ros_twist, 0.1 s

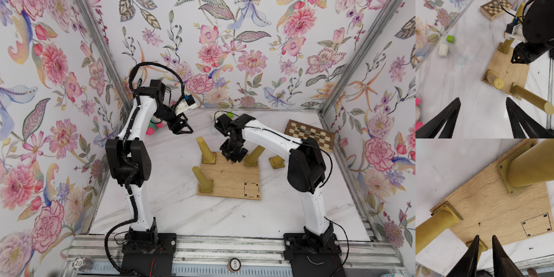R 318 -17 97, 3 6 -100, -60 -80 -6, 23. L 414 169 223, 15 -65 -75, -93 -35 13, 76. Camera -148 75 858, 61 1 -79, 0 -100 -1

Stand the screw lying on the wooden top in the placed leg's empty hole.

right_twist: {linear: {x: -0.004, y: 0.036, z: -0.061}, angular: {x: 0.06, y: 0.10, z: 0.01}}
right_gripper: {position: 0.021}
left_twist: {linear: {x: 0.012, y: 0.005, z: 0.006}, angular: {x: -0.02, y: 0.03, z: 0.11}}
left_gripper: {position: 0.076}
